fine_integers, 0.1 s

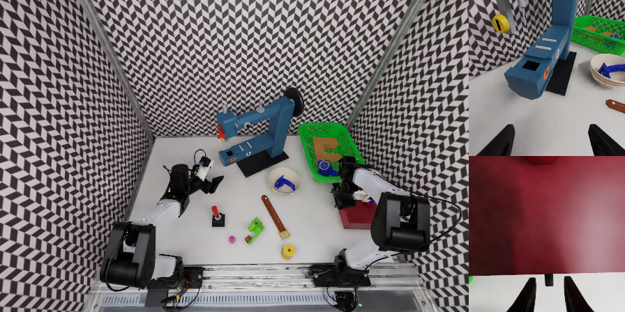R 262 -369 69, -1 -13 -99, -100 7 0, 32. L 364 164 170, 69 -63 -35, -68 -74 -1, 74. Camera -120 72 884, 63 1 -78, -1 -100 -2
26241,-36893,6876,20754,-22161,1358,3225,36447,16410,16960,21299,-8393,14883,7402

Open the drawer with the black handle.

26280,-36822,6610,20803,-22154,1319,3186,36438,16402,16937,21291,-8416,14908,7446
